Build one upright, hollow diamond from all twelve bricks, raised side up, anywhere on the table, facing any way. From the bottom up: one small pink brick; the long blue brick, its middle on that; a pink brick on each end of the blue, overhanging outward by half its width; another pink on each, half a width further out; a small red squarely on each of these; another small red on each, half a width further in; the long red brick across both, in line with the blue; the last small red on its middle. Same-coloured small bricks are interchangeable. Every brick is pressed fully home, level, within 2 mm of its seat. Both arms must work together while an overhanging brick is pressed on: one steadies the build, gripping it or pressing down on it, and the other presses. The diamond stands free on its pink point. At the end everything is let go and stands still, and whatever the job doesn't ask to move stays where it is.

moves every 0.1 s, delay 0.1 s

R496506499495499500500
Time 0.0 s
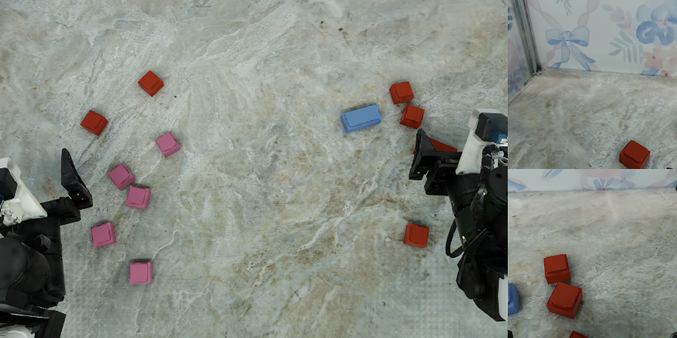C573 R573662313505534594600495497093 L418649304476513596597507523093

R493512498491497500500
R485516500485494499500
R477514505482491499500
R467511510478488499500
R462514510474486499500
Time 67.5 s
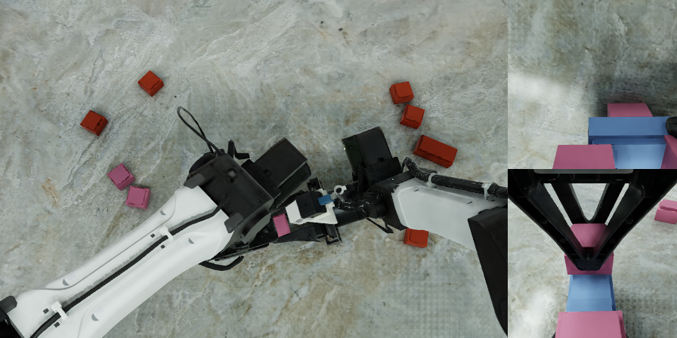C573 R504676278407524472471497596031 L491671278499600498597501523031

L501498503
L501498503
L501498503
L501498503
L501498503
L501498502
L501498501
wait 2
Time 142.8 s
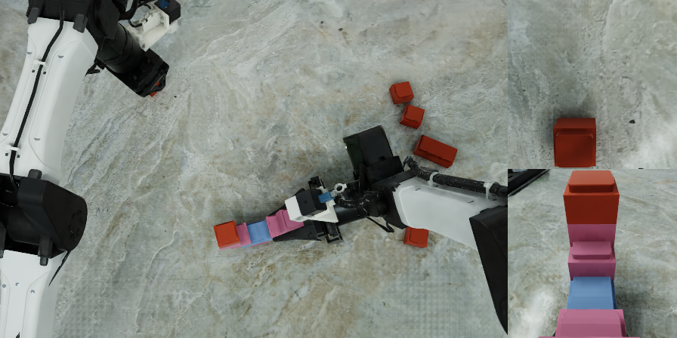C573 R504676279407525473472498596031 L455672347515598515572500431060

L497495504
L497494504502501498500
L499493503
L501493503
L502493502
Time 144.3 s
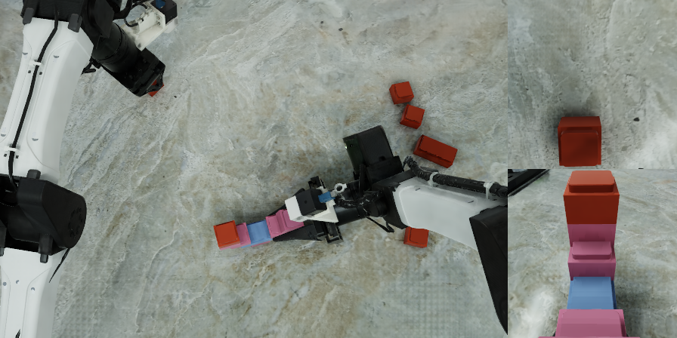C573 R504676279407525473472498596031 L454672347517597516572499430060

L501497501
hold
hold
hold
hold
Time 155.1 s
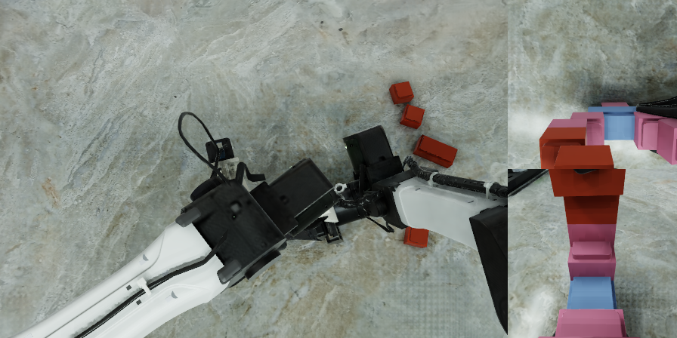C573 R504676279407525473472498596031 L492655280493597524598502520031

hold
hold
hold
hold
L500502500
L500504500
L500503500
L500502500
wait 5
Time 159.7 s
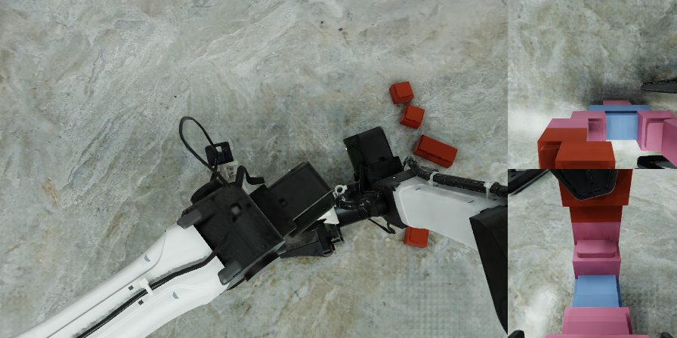C573 R505677278407525472471499596079 L492656280493597522598502521055

R526483504498500499500 L504460505507508496500
R529481505496502498500 L505459507510513493500
R528483504490508492500 L504463507516520490500
R526484505486514487500 L505467508522526486500
R524483503480523478500 L503475507526531484500
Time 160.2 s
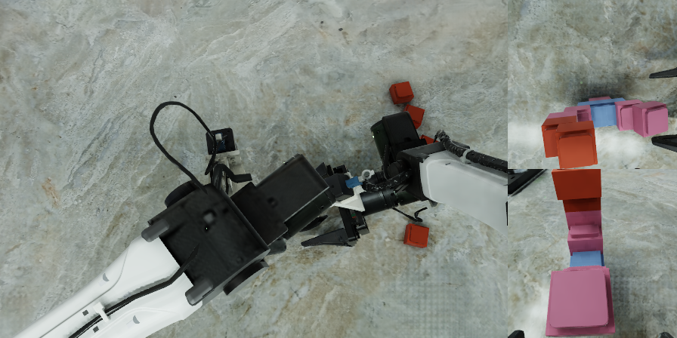C573 R515672283407528476476504597079 L493644280503595531599494509055

R524484501473531472500 L506478509530535482500
R525487499468538467500 L510477510532538480500
R526490500466542464500 L513474510533540478500
R524492498465544463500 L513471509535542476500
R521494494464545462500 L513468506537544475500
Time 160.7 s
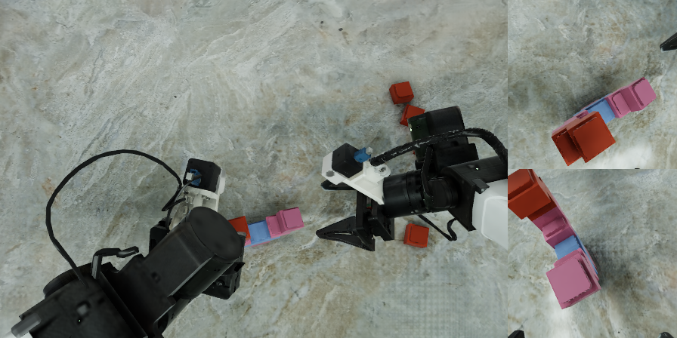C573 R523663283417556499520531593079 L488643275535581547592481465055

R514490493465544462491 L512468503538544475500
R510485496468544462491 L512465502539543475500
R506482496472542464489 L511470501538540476507
R504483495473540465493 L510474500537537478507
R501493496476534470493 L509483499535532480512
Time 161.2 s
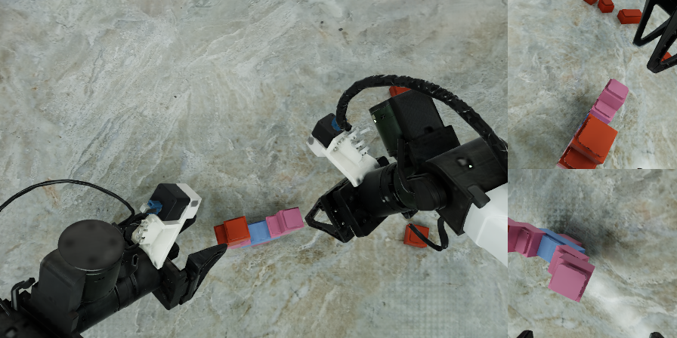C573 R520652283452588505575538554066 L484645274573552545561481423062

R499499496480528474500 L508488499534529482509
R497504495486520481500 L507496499531526484513
R493505497492514487500 L505499499529524485509
R492507498496508492500 L504497499527521486512
R491508499499504495500 L502497499527519487508
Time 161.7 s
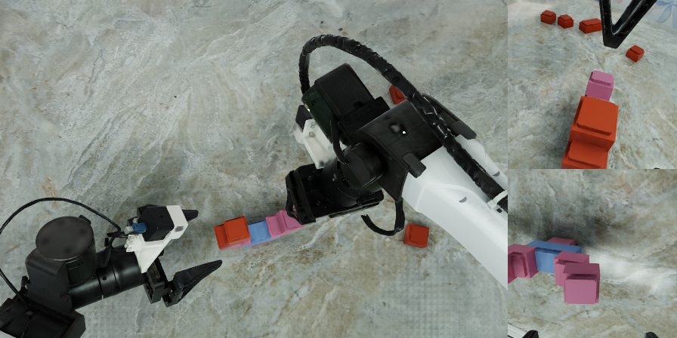C573 R515653283470595498591529530063 L482654273587536534540488409080

R493507500500502497500 L503496499524516489509
R495506501501501497500 L502497500522514491505
R497504502502501498500 L504497501519511492505
R499504503 L504500502516508493500
R500504503 L505501501512506495500
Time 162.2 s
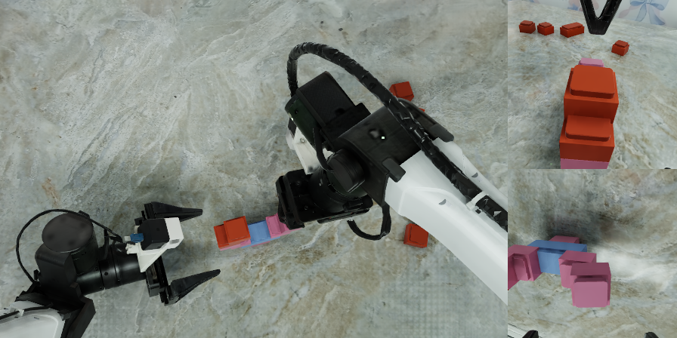C573 R513654281472596497592527527063 L482663272593525525527496404092

R500504503 L505499502511504496500
R500504503 L505496501509504496500
R501504502 L505497500508504497500
R501504502 L504495500507503497500
R501504501 L504492500507503497500
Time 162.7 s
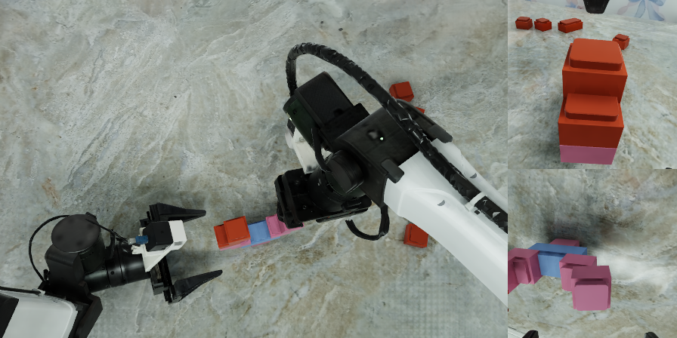C573 R513654282473596499592526528063 L483667272594525525526497404092

R501503500 L503490500507503497500
R500503499 L502491501507503497500
L502492501506503497500
L502492500506503497500
L502493500506503498500
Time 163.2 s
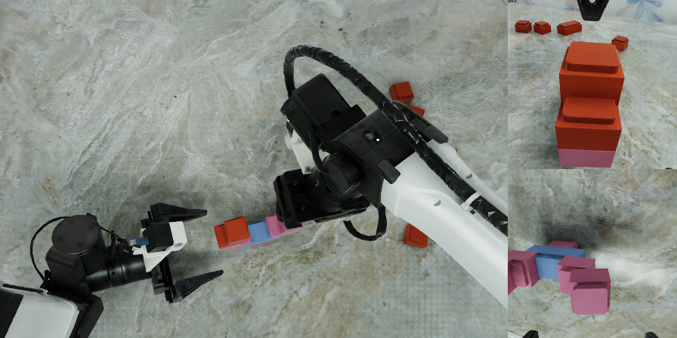C573 R513655282474596499593526528063 L483666272594523525526498403092

L502494500505502499500
L501496501503501499500
L500497501
hold
hold
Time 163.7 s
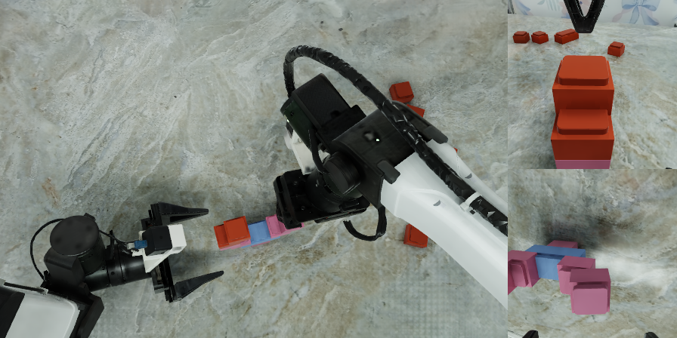C573 R513655282474596499593526528063 L483665272595520523523503403092

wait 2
R498503501500499501500 L502501502
R495507502501499502500 L504502504501499500500
R493513501 L508505505500499500490
R492517501501499503500 L511508505500498500490
R492516501 L512509505499498500488
R493514501500500503500 L511509506499497500493
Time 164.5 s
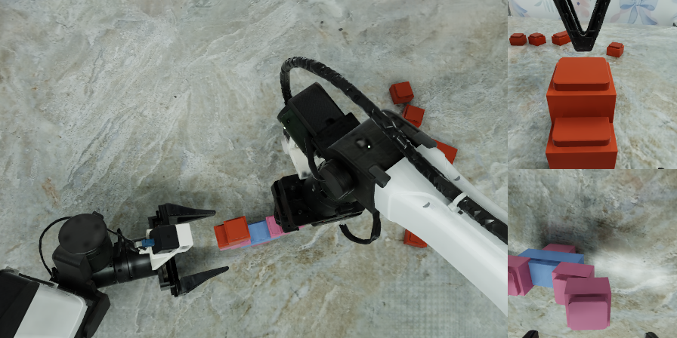C573 R512661281474596498592526528063 L487667273595520522522504402080

R492511501500500503495 L509507507499497500492
R492509501500500502495 L508506506499497500495
R492508500 L506506505499497500494
R493506499 L505506504499497501500
R495505499 L504506503498497501495
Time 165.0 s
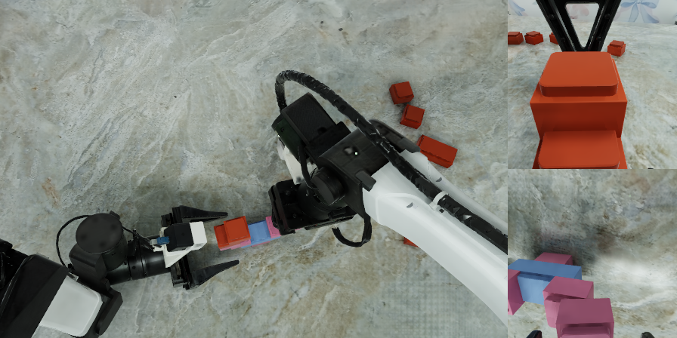C573 R511665281474596498592526528058 L490669274595520522522504402069

R496504499 L504505503
R497502499 L502505503
R497500499 L501505503
R497499500 L500503502
R497498500 L500503502
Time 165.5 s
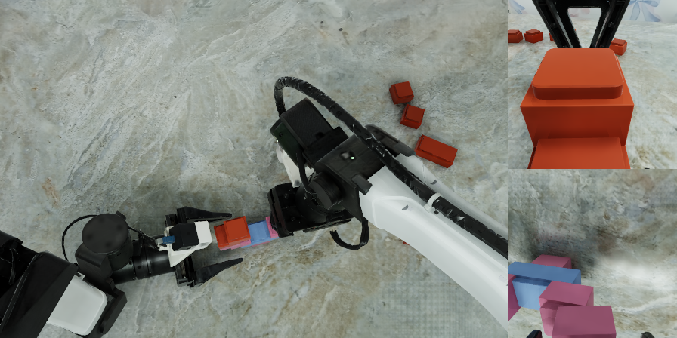C573 R511666281473596498592526528058 L491669274595520523522504403067

R497498500 L499503501
R497498500 L499503501
R497498500 L499503501
R498498500 L500503500
R498499500
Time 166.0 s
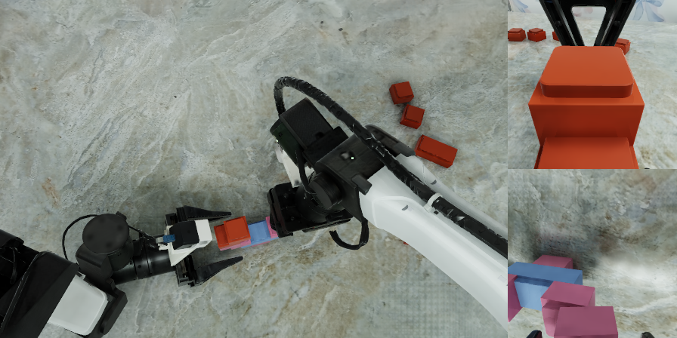C573 R510666281473596498592526528058 L491670275595521524524503403067

hold
hold
hold
hold
R500499500500499500486 L499501499500501500484
R499499500500499500486 L499501499500501500484
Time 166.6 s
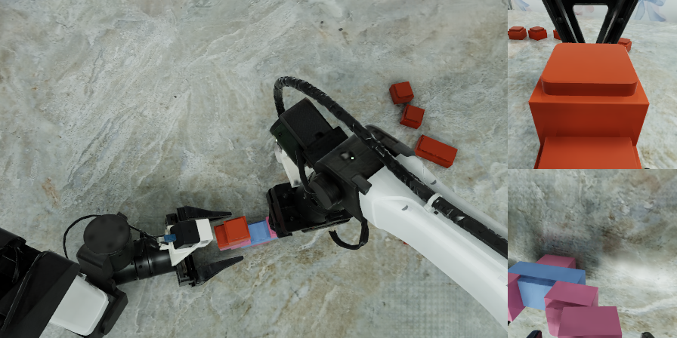C573 R510666281472596498592527528052 L491670275595521524524503403059

R499499500500499500460 L499501499500501500460
R499499500500500500460 L500500499500501500460
R499499500500500500470 L500500499500501500464
R499499501500500500470 L500500499500501500470
R499499501500500500470 L500500499500501500470
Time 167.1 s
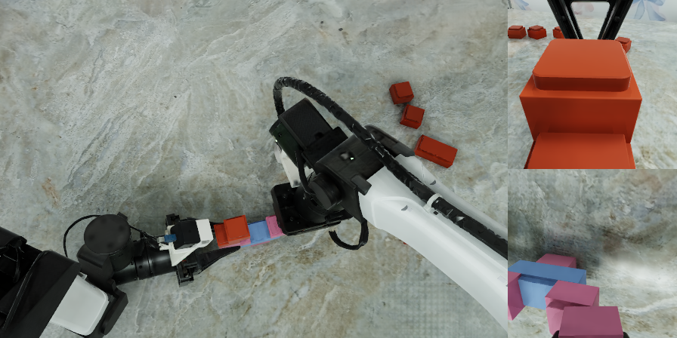C573 R510666280472596498592527528031 L491670275595521524524502403031

L500500499500501500470
hold
hold
hold
hold
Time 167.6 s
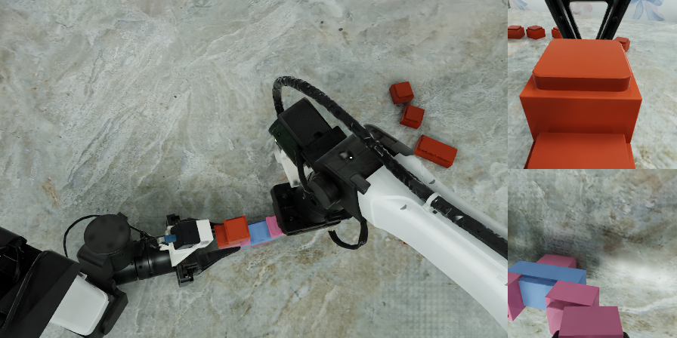C573 R510666280472596497592527528031 L491670274595521524524502403031

hold
R502500500500500497490
R504501500500501494490
R505502499501501491490
R506503499502501489490
R506504499502501487490
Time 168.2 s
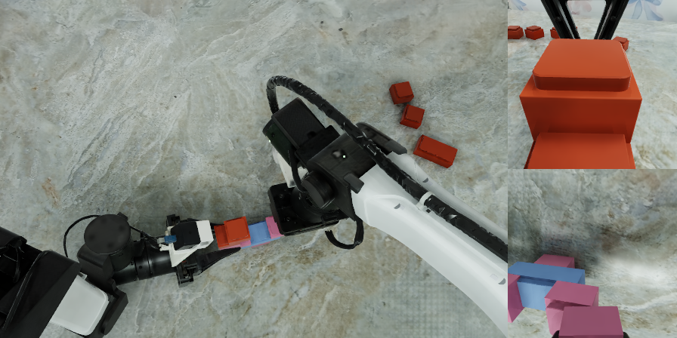C573 R510666280477597498593523529031 L491670274595521523523502403031

R507504499502501486490
R506504499502501486490
R506504498502501486490
R505504499502501487490
R505504499501501488490
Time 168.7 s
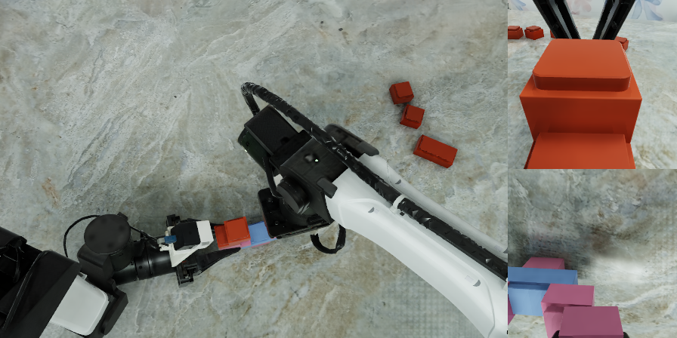C573 R509666280492600501595507530031 L491670274595521523523503403031

R503504499501501490490
R502503499501501493490
R502503500501501495490
R501503500500501497490
R501503500
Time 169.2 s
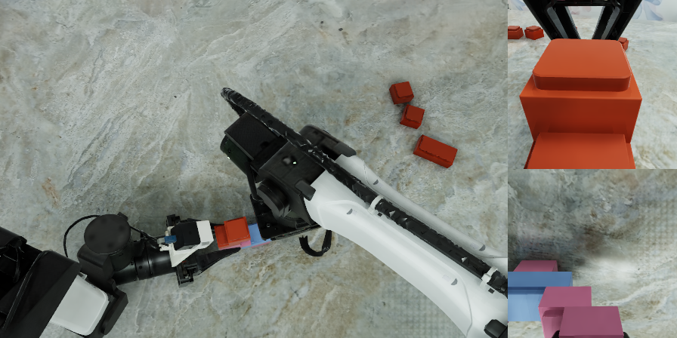C573 R509666280499600503595500531031 L491670274595521523523503403031

R501503500
R501503500
R501503500
R501503500
R501503499
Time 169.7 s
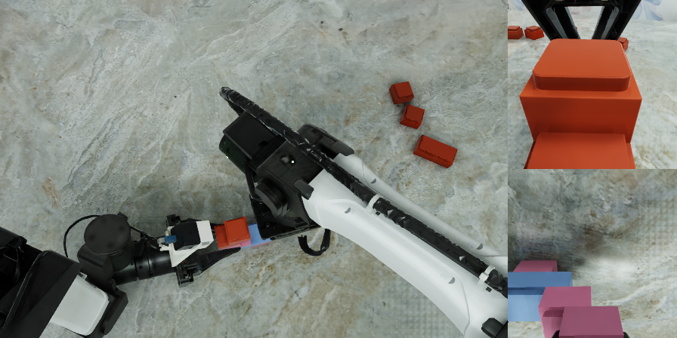C573 R509666280500600502595500530031 L491670274595521523523503403031

R501503499
R501503499
R501503499
R501503499
R501503499
R501503499
R501502499
R501500499
R500498500500500500490
R500499501500500500526
R499499501500500500526
R499498501500500500523
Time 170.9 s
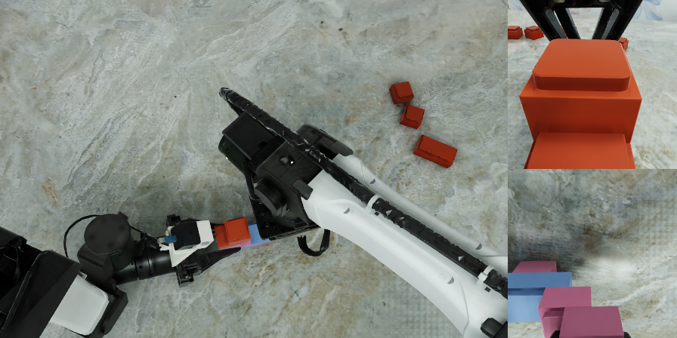C573 R509667280500600502595499530043 L491670274595521523523503403031

R500495501
R501491502
R501491502
R501491502
R503486499
R505480497499500499500
R508468497
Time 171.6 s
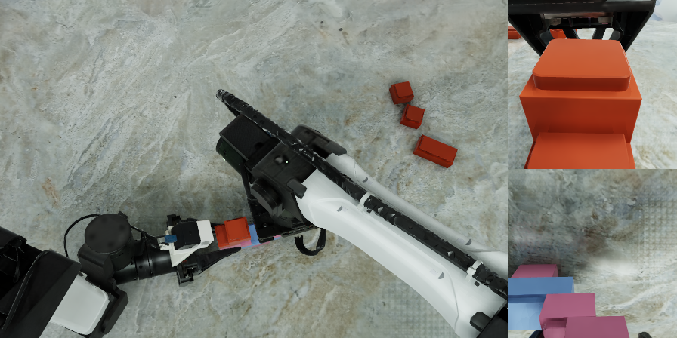C573 R508668280501600501595499530055 L491670274595521523523502403031

R510457498
R521454506500503500500
R533453513500505500500
R551459526500510500500
R563466535501513500500
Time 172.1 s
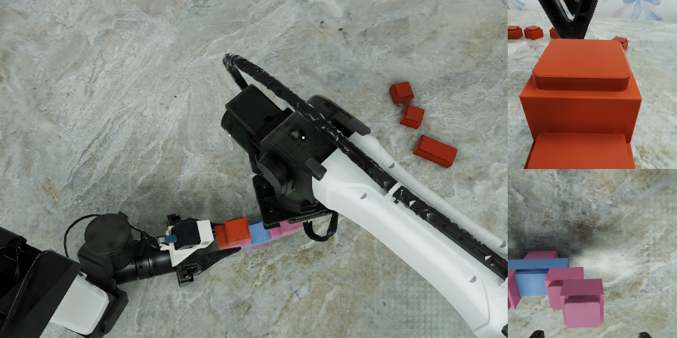C573 R512655284500600502597499526055 L491670274595521523523502403031

R570475539501514500500
R571481540501514500500
R566492543502514501500
R561506545501514500500
R554527543499514500500
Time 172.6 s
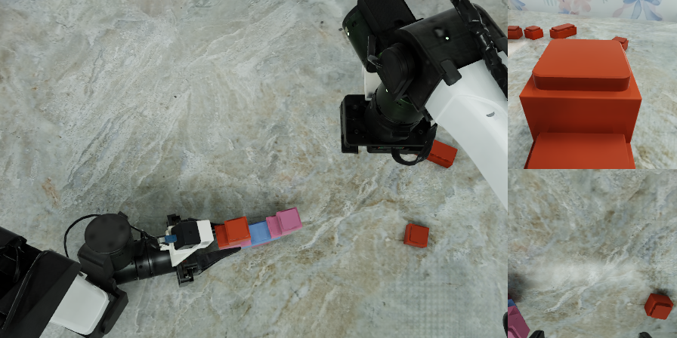C573 R538646305498600507600502499055 L491670274595521523523502403031

R549539542498513500500
R542541539499512500505
R538537539502511500505
R532530536503510501500
R529526532503509501500
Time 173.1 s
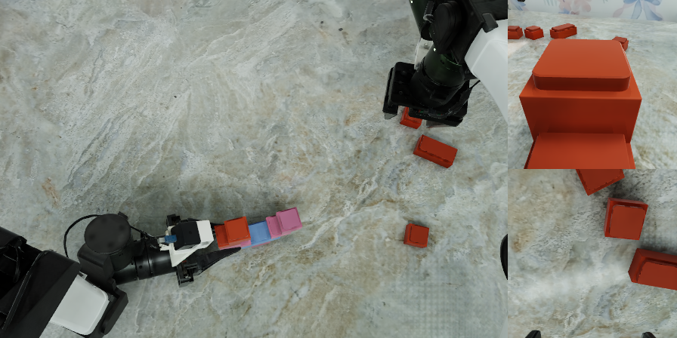C573 R559662322501600503598500478060 L491670274595521523523503403031

R523522527502507501500
R519520521502506500500
R512517513501504500500
R508514508500503500500
R506509506
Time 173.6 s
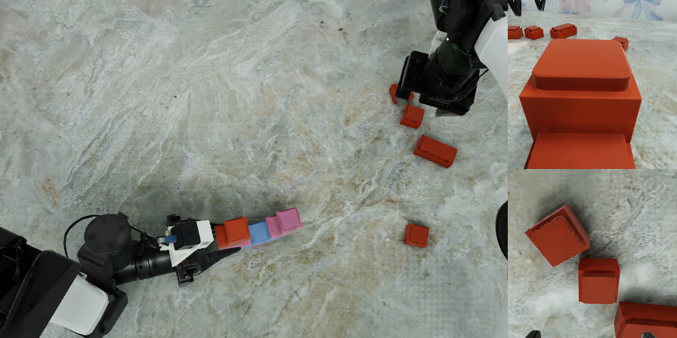C573 R564669328501600505596501472060 L491670274595521523523503403031

R505507504
R505505503
R505504503
R505504502
R505504502
R505504502
R503503501
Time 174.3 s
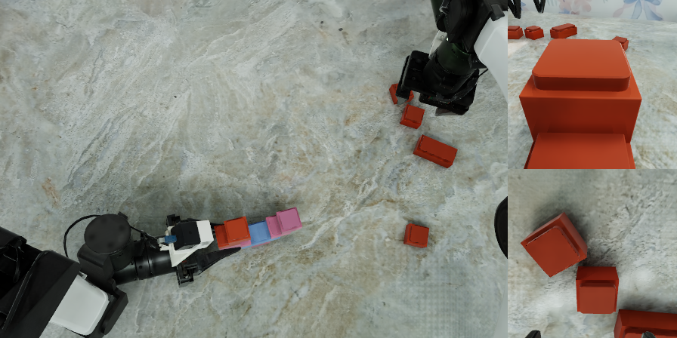C573 R565670329501600505596501471060 L491670274595521523523503403031

R501502501
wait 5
R499504502
R499507503502500500500
R499513503
R500518501
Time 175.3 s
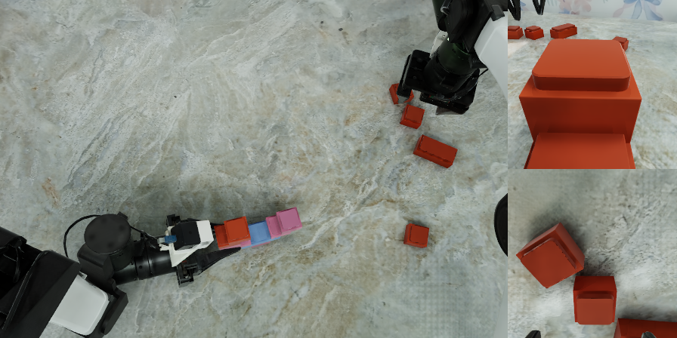C573 R566672331501600507595501470060 L491670274595521523523503403031

R500519498
R500518497
R500516497499500500500
R500513496
R500511496
